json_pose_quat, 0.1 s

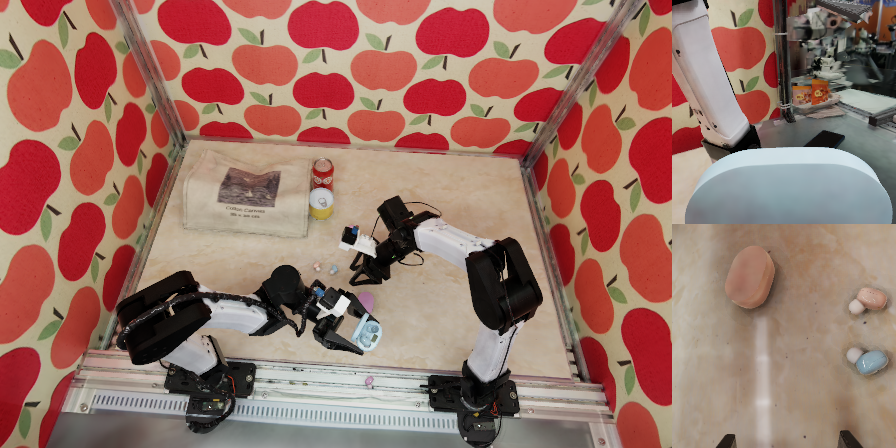R 249 -17 74, -24 68 -69, 94 -3 -35, 49. L 52 -36 212, -47 -88 7, -88 47 -2, 58. Camera -182 24 974, 54 1 -84, 6 -100 2
{"right": {"position": [0.249, -0.017, 0.074], "rotation": [0.366, -0.705, -0.592, -0.139], "gripper": 0.049}, "left": {"position": [0.052, -0.036, 0.212], "rotation": [0.622, 0.345, -0.590, 0.383], "gripper": 0.058}}

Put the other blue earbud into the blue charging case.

{"right": {"position": [0.288, 0.004, 0.054], "rotation": [0.326, -0.555, -0.725, -0.247], "gripper": 0.050}, "left": {"position": [0.052, -0.036, 0.213], "gripper": 0.045}}
